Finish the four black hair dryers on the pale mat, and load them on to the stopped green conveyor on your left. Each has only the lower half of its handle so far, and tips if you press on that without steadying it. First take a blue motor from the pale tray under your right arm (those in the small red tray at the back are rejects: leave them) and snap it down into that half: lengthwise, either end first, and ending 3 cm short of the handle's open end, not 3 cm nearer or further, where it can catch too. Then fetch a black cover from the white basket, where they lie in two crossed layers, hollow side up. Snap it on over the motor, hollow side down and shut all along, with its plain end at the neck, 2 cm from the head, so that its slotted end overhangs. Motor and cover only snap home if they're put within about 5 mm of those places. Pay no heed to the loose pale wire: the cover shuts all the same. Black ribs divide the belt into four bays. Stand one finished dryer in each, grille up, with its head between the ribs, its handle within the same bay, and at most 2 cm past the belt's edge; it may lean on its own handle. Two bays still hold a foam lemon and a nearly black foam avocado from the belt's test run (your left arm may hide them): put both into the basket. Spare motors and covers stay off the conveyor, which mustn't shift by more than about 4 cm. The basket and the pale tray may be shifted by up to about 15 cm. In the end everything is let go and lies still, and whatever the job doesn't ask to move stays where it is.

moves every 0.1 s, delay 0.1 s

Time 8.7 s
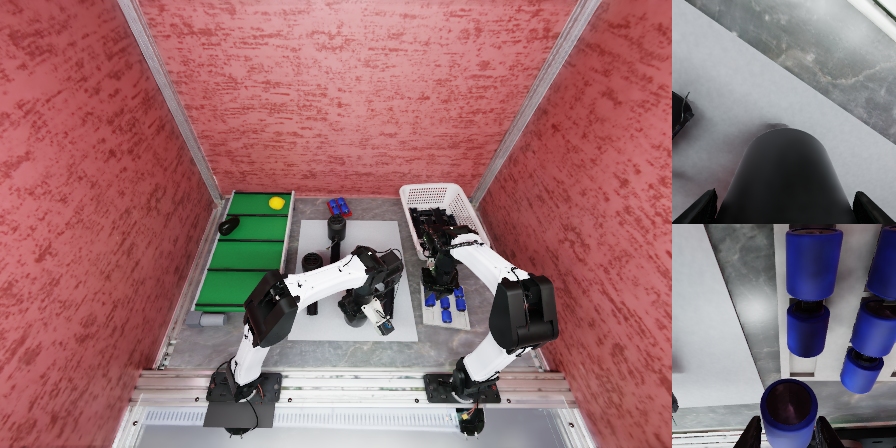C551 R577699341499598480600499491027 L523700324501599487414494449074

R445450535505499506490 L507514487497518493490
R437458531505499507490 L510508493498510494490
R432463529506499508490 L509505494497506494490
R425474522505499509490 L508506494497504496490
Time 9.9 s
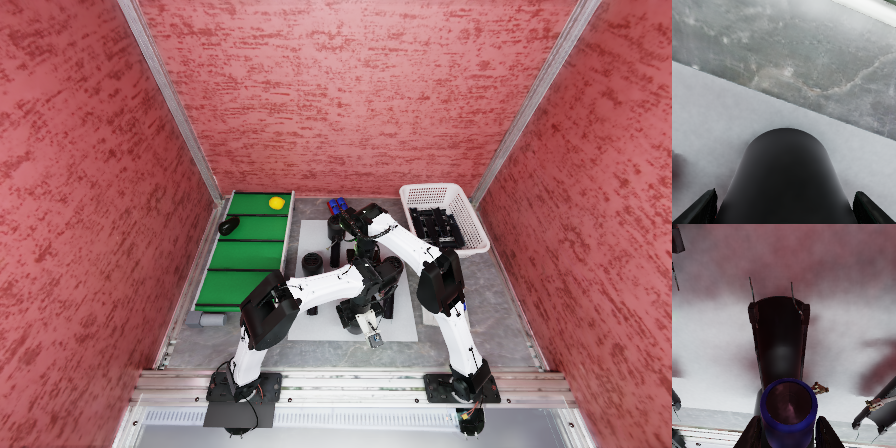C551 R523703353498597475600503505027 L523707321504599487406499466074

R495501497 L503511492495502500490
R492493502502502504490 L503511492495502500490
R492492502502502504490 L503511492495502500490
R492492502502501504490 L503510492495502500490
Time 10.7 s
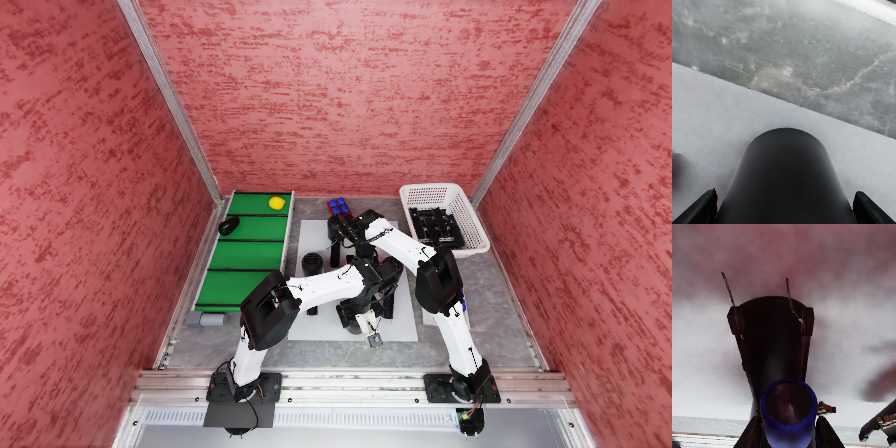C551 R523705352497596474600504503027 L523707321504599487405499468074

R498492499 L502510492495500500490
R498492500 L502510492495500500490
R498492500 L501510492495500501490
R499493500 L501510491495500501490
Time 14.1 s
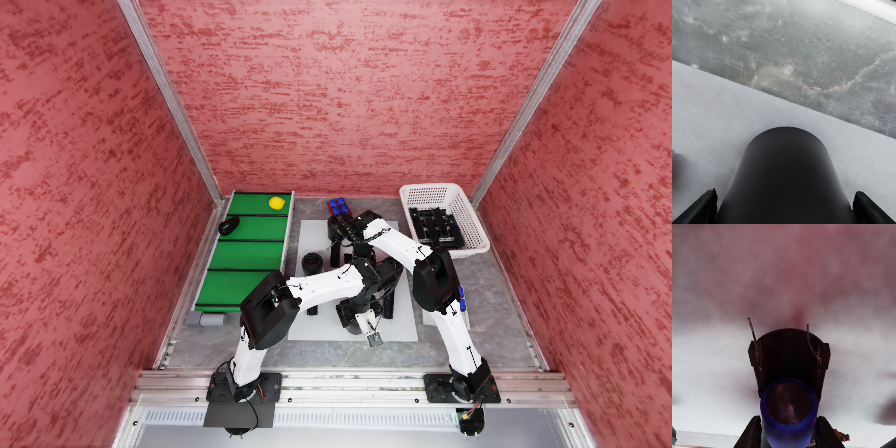C551 R521708356495597477600506502027 L523707322504599487406500467074

R502514497496500499490 L502509491496501500490
R502512497496500499490 L502509491496501501490
R503511496496501498490 L501508489495501501490
R503510495496501497490 L500508489495501502490
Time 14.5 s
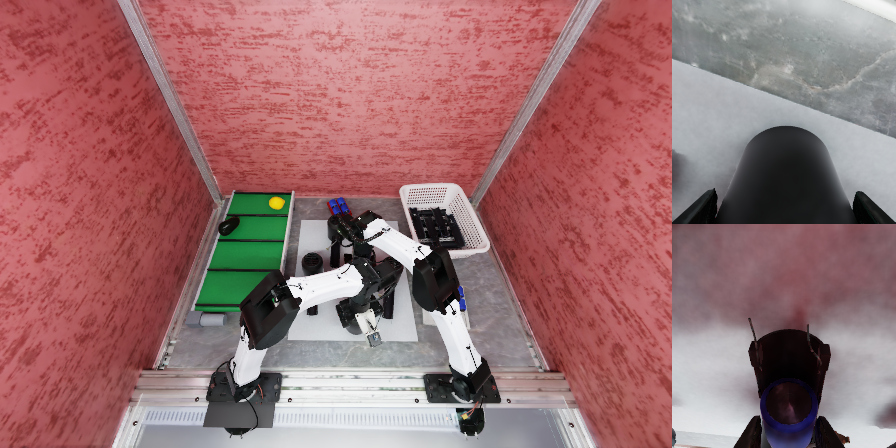C551 R521709356494597476600507502027 L523707322504599487406500467074

R503502495497501497518 L501502493496501501518
R504494494497501497518 L501496497496501501518
R504485494496501496517 L502493499496501500516
R503470497 L501486505
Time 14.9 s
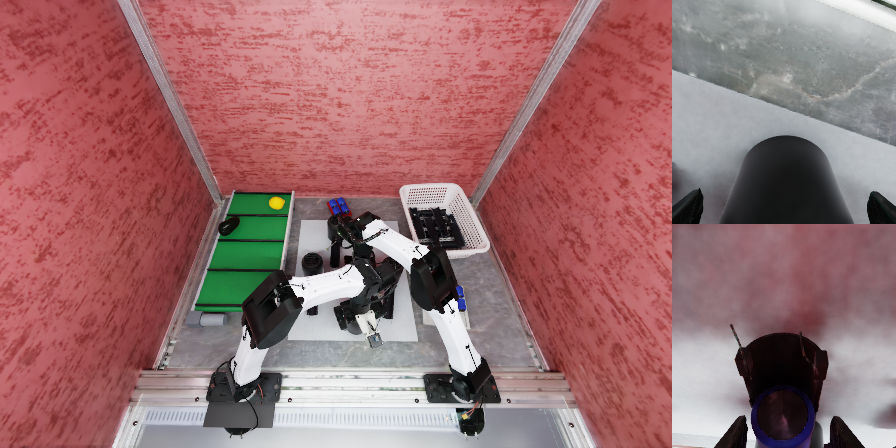C551 R521712355496596472600505501043 L524709320504598483405498468090

R502448504505498503500 L498482506500499500500
R504437507509497505500 L494485503500499502500
R524436514512496506500 L490478502500499503500
R543434520516496506500 L490468502500499504500
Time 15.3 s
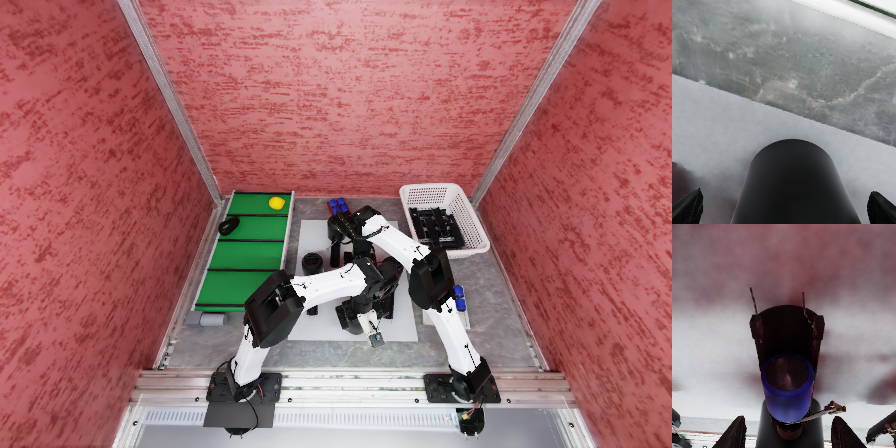C551 R521703356495596473600506503044 L524707320504598481405498469090

R560432530520497506500 L492454504
R566433539524497506500 L493444505
R563438549528496506500 L496442507502496498500
R559444554530494504500 L499442508503493495500
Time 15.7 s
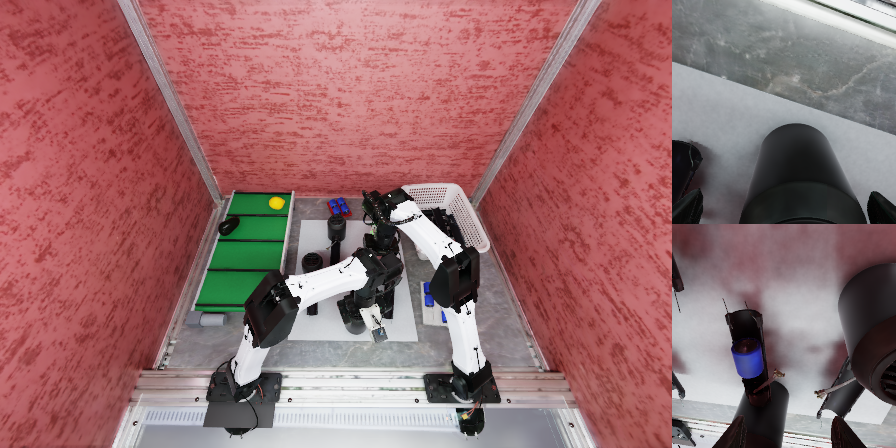C551 R540687367487598488599513501044 L527695322506598482405501469090

R558456560530494501500 L498453512503483486500
R558463565530494499500 L497459516503474478500
R560471564530495496500 L503463527503467469500
R562478564529495494500 L517462540504464462500
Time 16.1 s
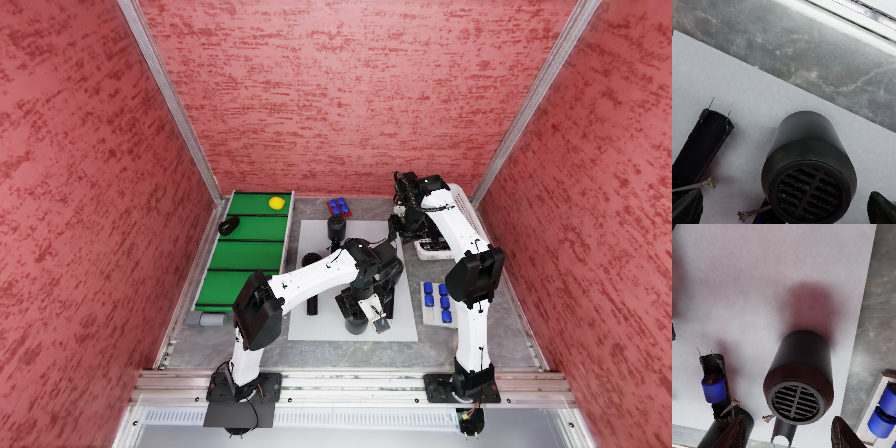C551 R558681383486599507599514504044 L524687324523596485413514452090

R565494560525495492500 L532461554504465456500
R567505556522496491500 L538460562504466453500
R568517550518497489500 L537453567504469450500
R568523546517497488500 L533444569505472448500
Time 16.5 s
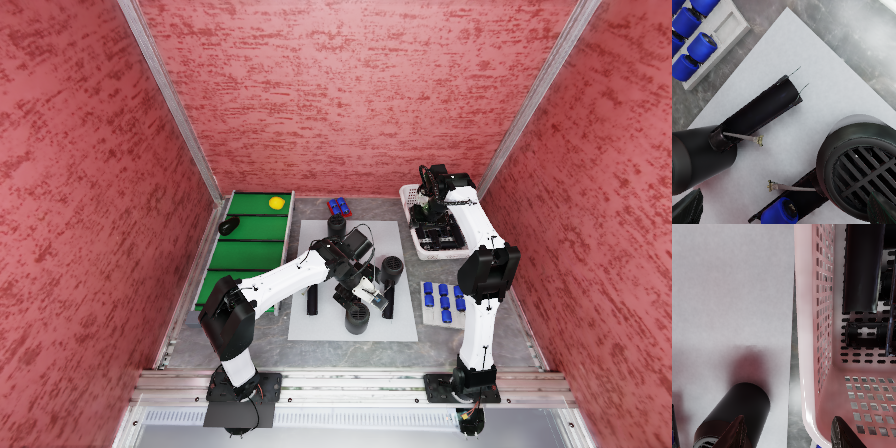C551 R576684395490597520599509506044 L528685336555584496439537429090

R563525536515498489500 L527438569505476448466
R559526527514498489500 L521436568506480449466
R542522522512498491500 L511433562508485450482
R525515521511498493500 L503434556509489452500
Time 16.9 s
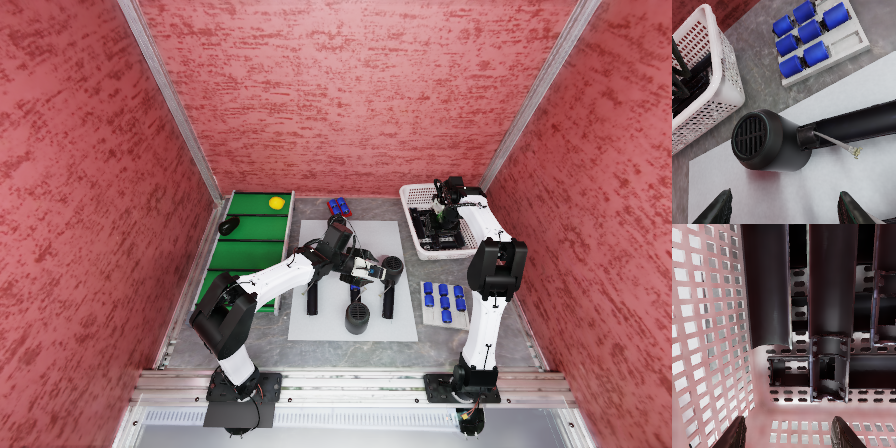C551 R597702400497597522600502504044 L532679357585550516484554418057

R513498523512497494500 L495442548510493456500
R506489521511497495500 L488447541512496459500
R505483517510498496500 L482457533513499464500
R505482514509499496500 L477464527514500467500
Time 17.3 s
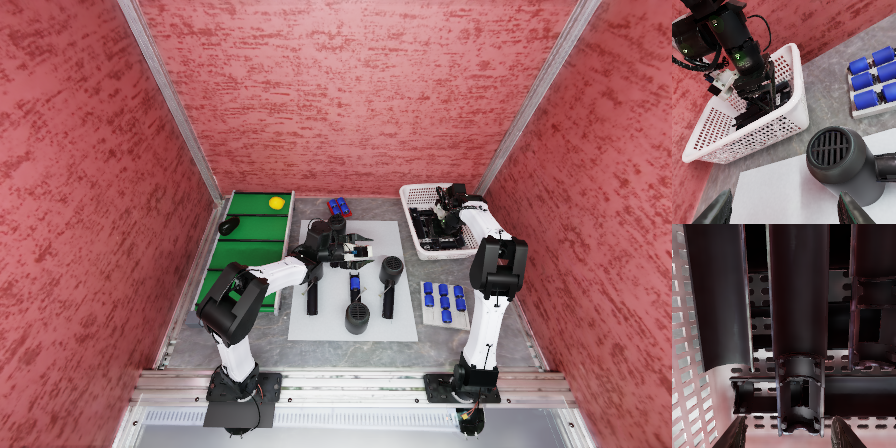C551 R599706402498597526600500506044 L528676369596517523509558419057

R504481513508499496500 L477472521513500474500
R504479513508499496500 L479478515512500479500
R503480511507500497500 L486474509511499485500
R503480511507500497500 L491471506509499489500
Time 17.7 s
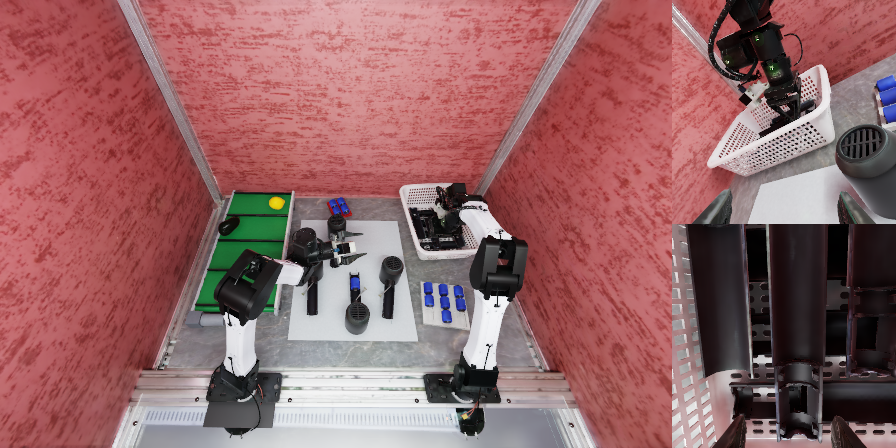C551 R599705403499596527600500506044 L522678374598498522519559421057

R503480511507500497500 L494471505507498492500
R503480511507500498500 L495476507505497494500
R502480511507500498500 L495480509504496495500
R502480511507500498500 L495482510503495496500
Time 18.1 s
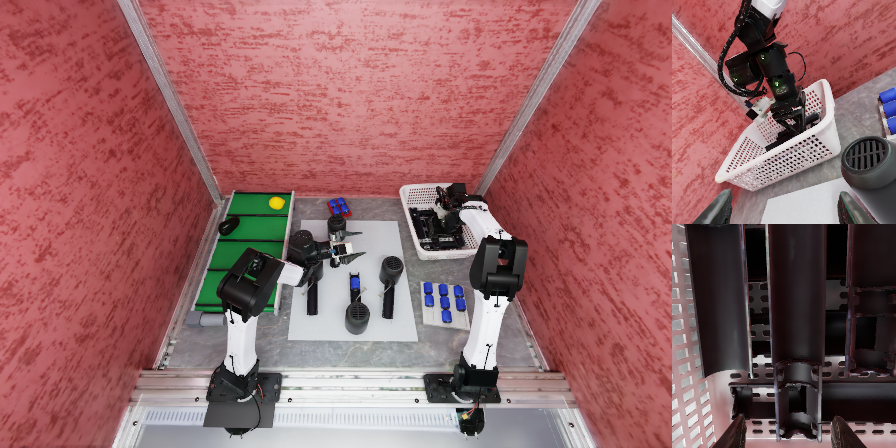C551 R599705403499596527600499506044 L522675373598493519520561423057

R502481510507500498500 L495485509503495496500
R502484507506500498500 L497487508502496497500
R501487504504499499500 L498489506502497498500
R500489502503499499500 L499491505
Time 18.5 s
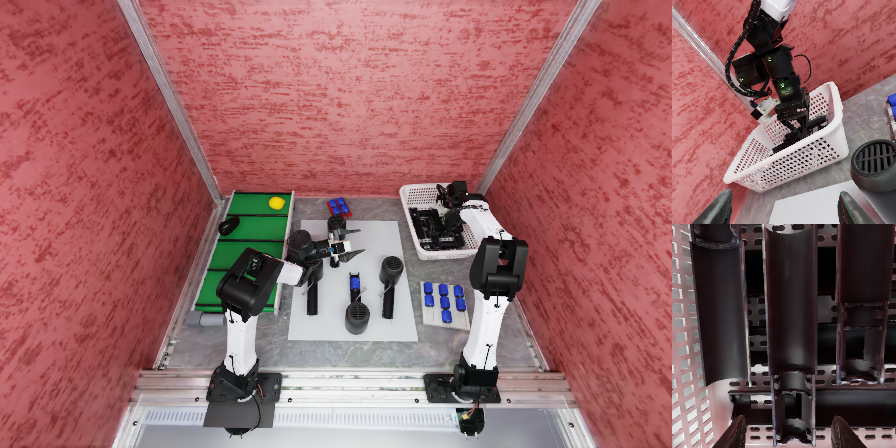C551 R600703405500595531600498506044 L521673374597490521523561424057

R499491501 L500493503
R499494500 L500495501
R499498500 L500497500
L500497499
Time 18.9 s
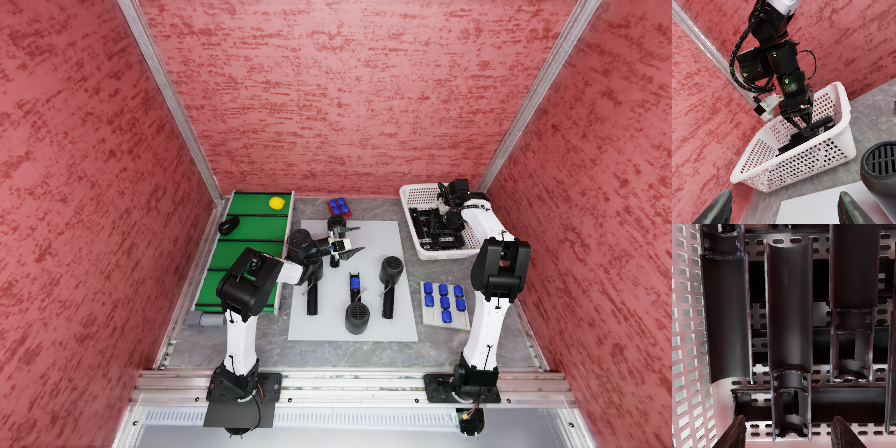C551 R600700406501594533600497506044 L521672376597489523524562425057

R499502500 L500498499
R499502500 L500498499
R499502500
hold
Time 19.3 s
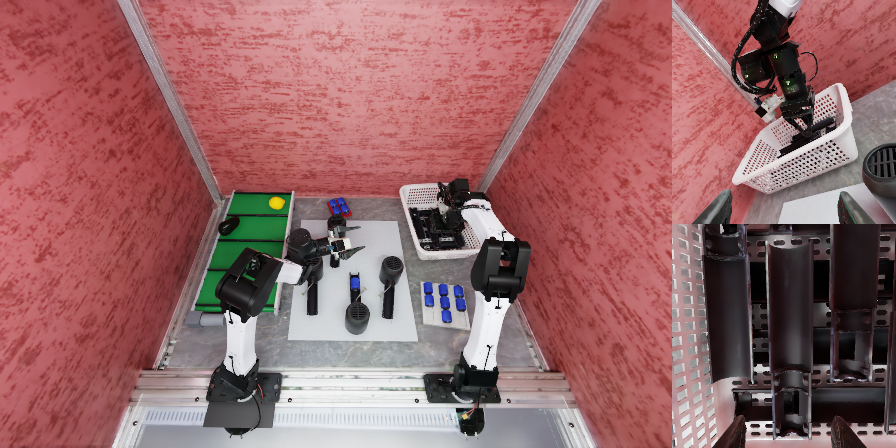C551 R600700406501594533600497507044 L521671375597489523525562426057

hold
hold
hold
hold
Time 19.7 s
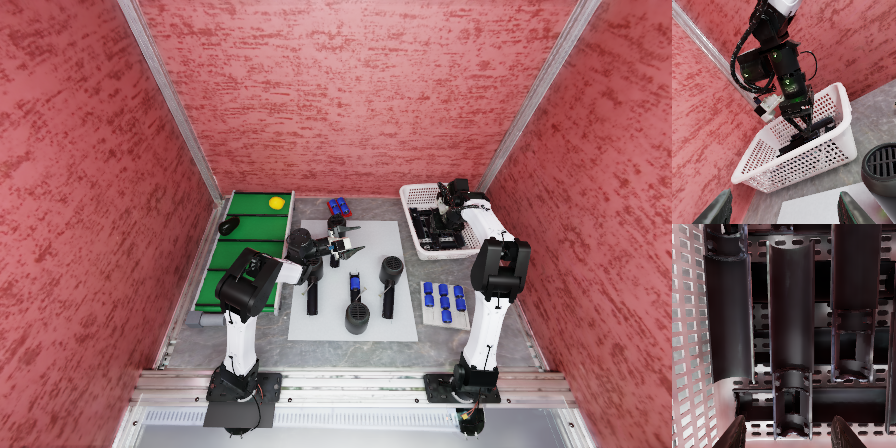C551 R600700406501594533600497507044 L521671375597489523524562425057

hold
R502506506501500500500
R503511513502500500500
R503521514
R503532512499500501500
R502540507496500501500
R502543503495500501500
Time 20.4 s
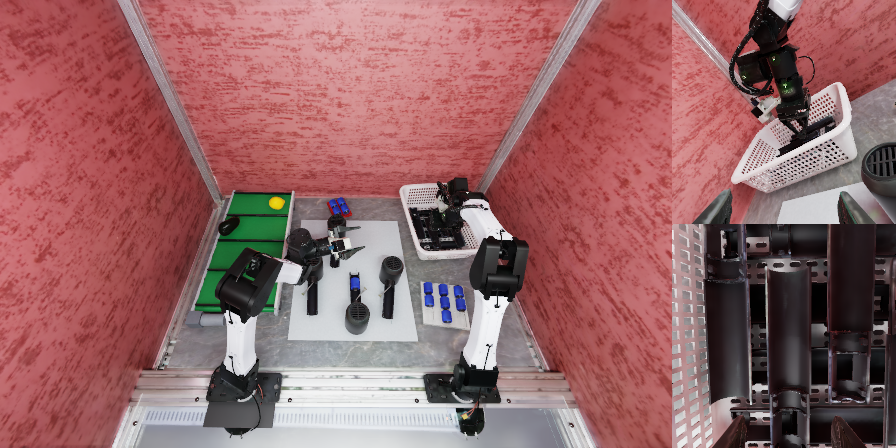C551 R600703410501593536600496507044 L521671375597489523524562425057

R502537502496500500500
R502532501497501500500
R501527498496501500500
R501525496496501501500
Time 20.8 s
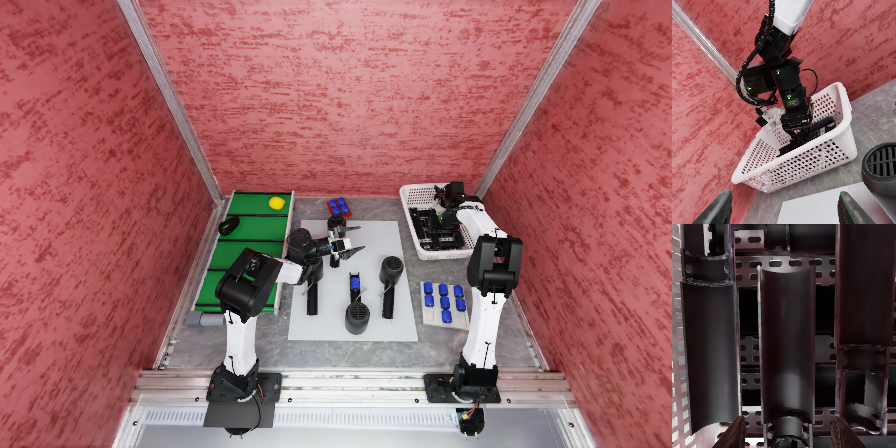C551 R600707412501593536600496507044 L521671375597489523524562425057

R501524494495500501500
R501522494495500501500
R501522493495500501500
R501522493495501501500
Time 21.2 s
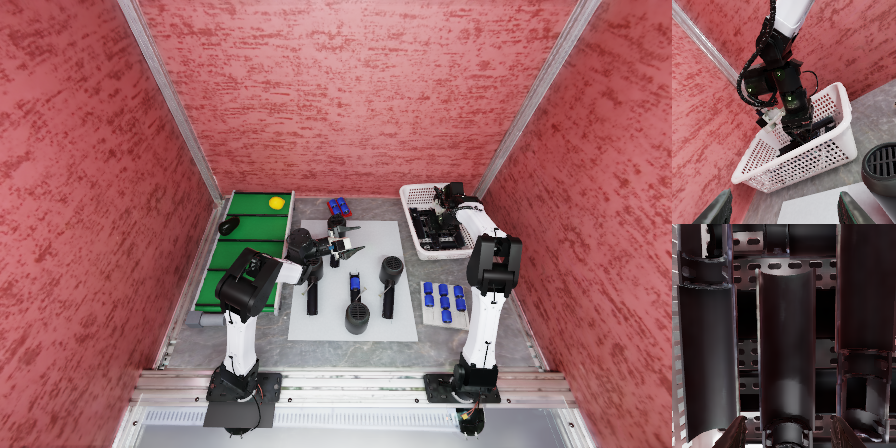C551 R601708412501593536600496507044 L521671375597489523524562425057

R501519493496501500460
R502512495497501500460
R501506496498501500466
R501506494497500500466
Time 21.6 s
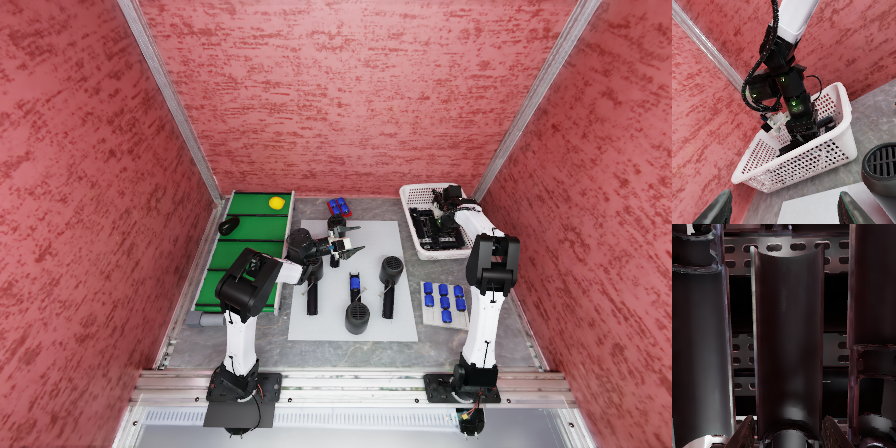C551 R600712411501594534600497507035 L521671375597489523524562425057

R501489492497501501466
R501472491
R497457486496502503490
R493445484497504506490
R478432484498507513490
R463420483498510520490
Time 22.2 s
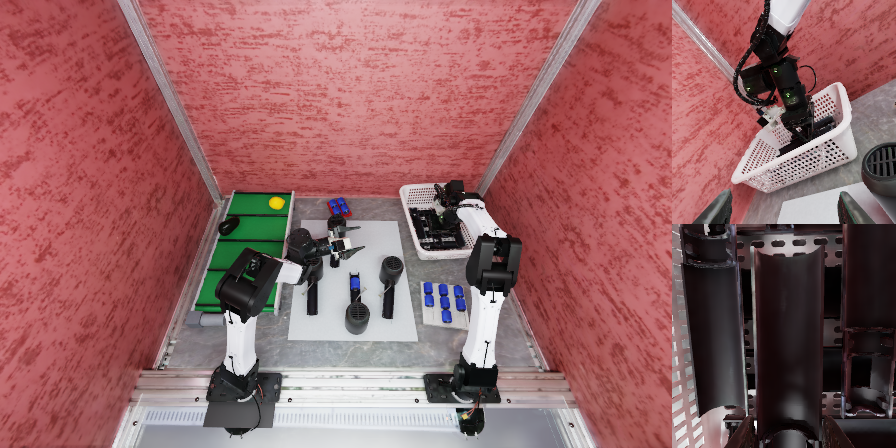C551 R599704408498596528600500505035 L521671375597489523524562425057

R445415481499514529490
R430420476497517536490
R419439467491518543490
R415446467488519547490
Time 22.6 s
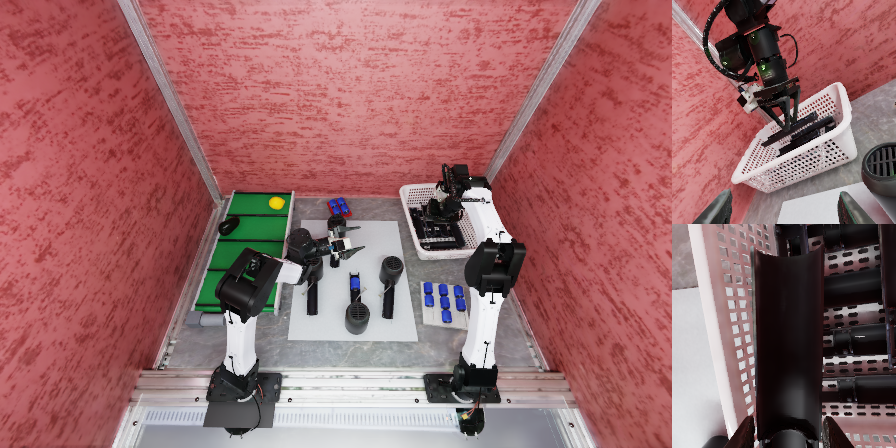C551 R584685405476593529596527491035 L521671375597489523524562425057

R415447465484520549490
R415446463481519550490
R418445461477517550490
R421444458475514550490
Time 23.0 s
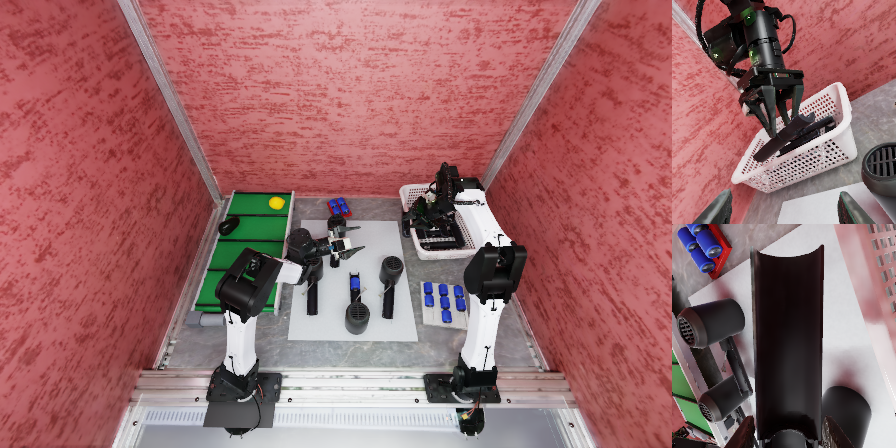C551 R560679395443580519572560464035 L521671375597489523524562425057

R429445453471510547490
R436447448468507545490
R450452452471503537490
R462458456474501531490
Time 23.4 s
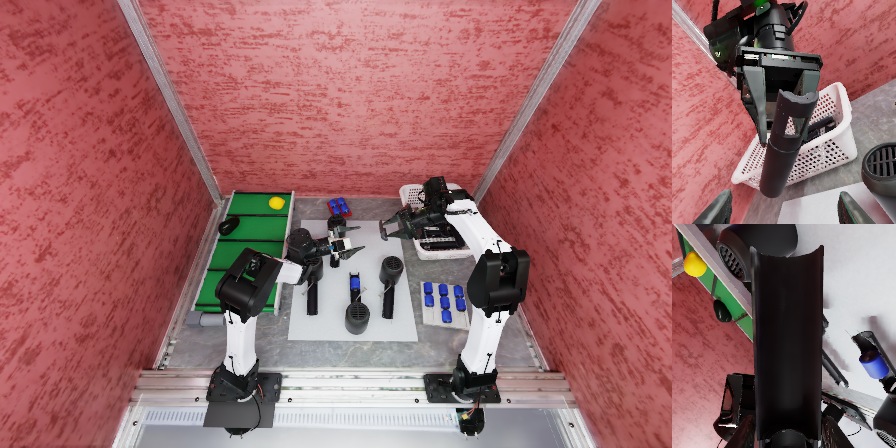C551 R543674382420559506544566440035 L521671375597489523524562425057

R477463472485500521490
R487468483493500514490
R493470491499499510490
R495473492501499507490
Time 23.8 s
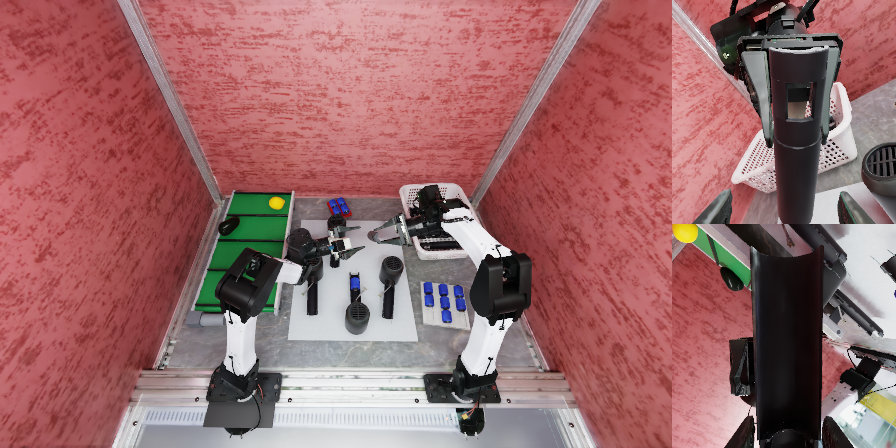C551 R536671375411545498531560426035 L521671375597489523524562425057

R496475492502499506490
R496476492502499505490
R497479493503498505490
R497486494502498503490
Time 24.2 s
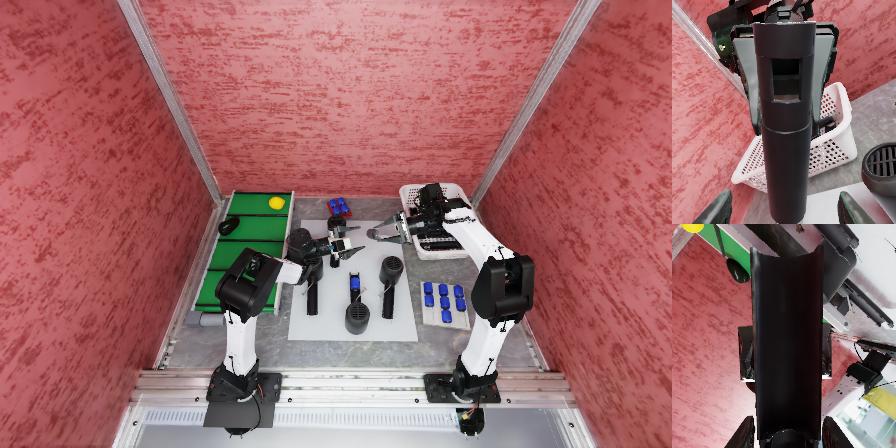C551 R536666373409541498529562427035 L521671375597489523524562425057

R498495498
hold
hold
hold
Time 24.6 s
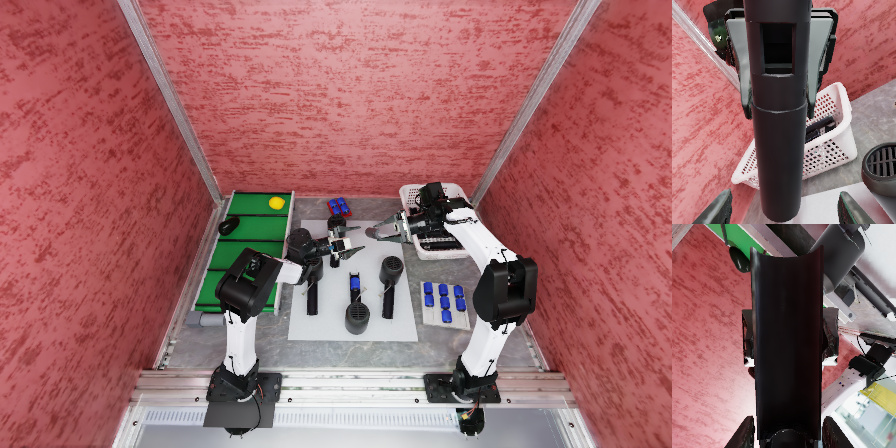C551 R535664372408539497529562427035 L521671375597489523524562425057

hold
R500501502
R500503501
R501503501
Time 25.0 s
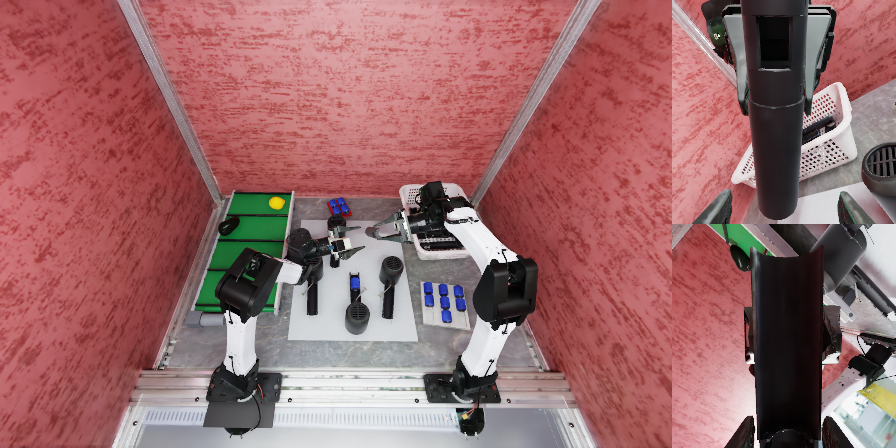C551 R535664373408539497529563428035 L521671375597489523524562425057

R501504501
R500503501
R500503501
R500503501 L506493503502500498500
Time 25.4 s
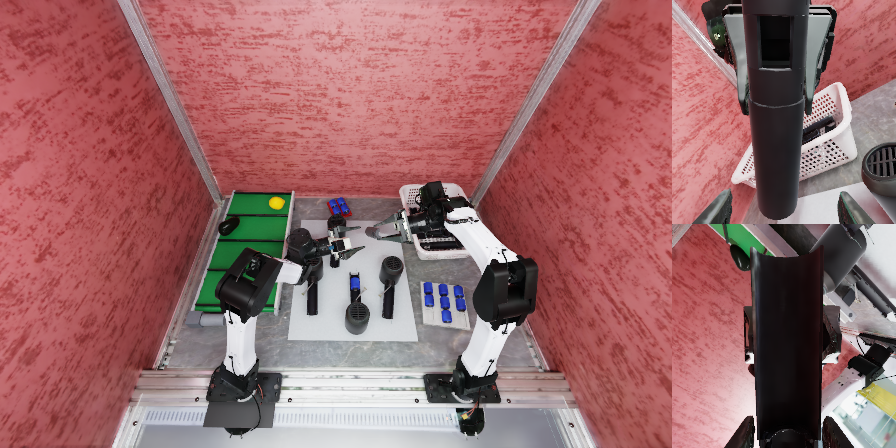C551 R535664373408539497529563428035 L521671375597489523524562425057

R501503501 L513485506504500496500
R501503501 L519487507503500496500
R500503501 L523497507
R500503501 L524509505496500500500
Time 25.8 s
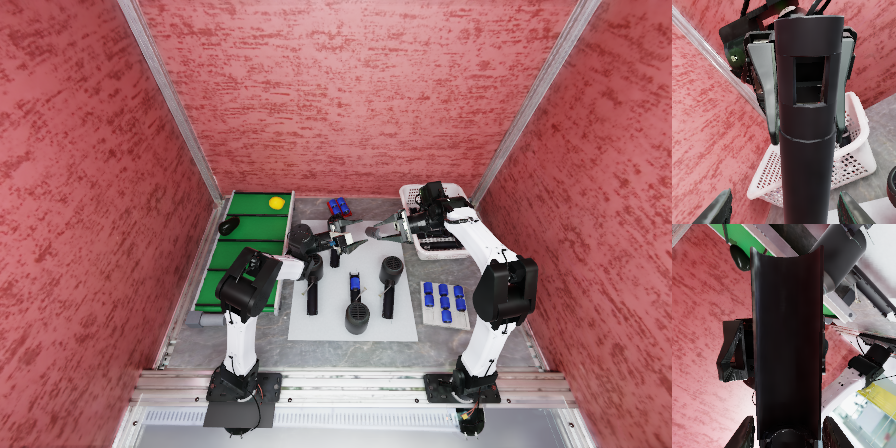C551 R535664373408539497529563428035 L524663377596483521527567431057

R500502501 L522516505495500502500
R500502501 L514516505495499502500
L509514505495498502500
L506514505496498501500
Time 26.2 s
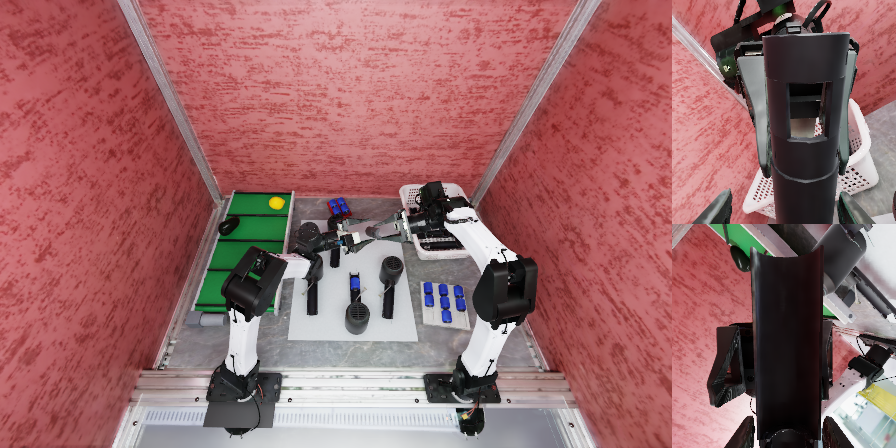C551 R535664373408540498529563428035 L528664377597484520525566429057

L505514504496498501500
L505513504496498501500
L505513504496498501500
L504513503497499501500
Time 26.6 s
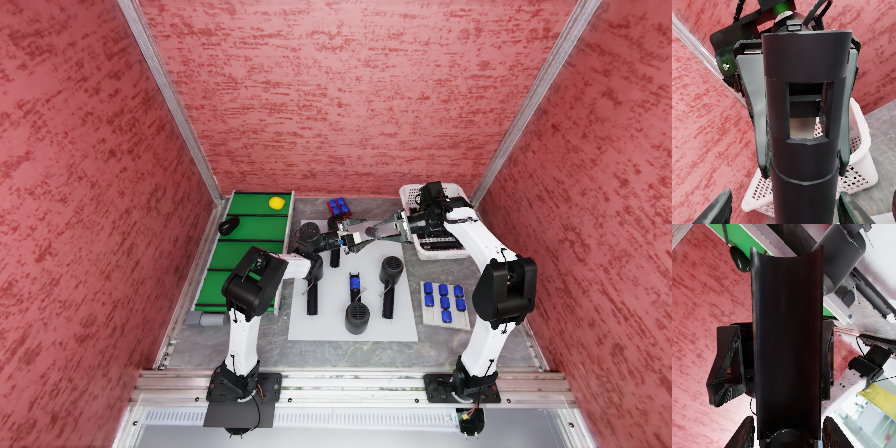C551 R535664373408540497529563428035 L528665378596484521526565429057

L503510502
L501506500498500501460
L500501499499500500460
L499499499500500500462
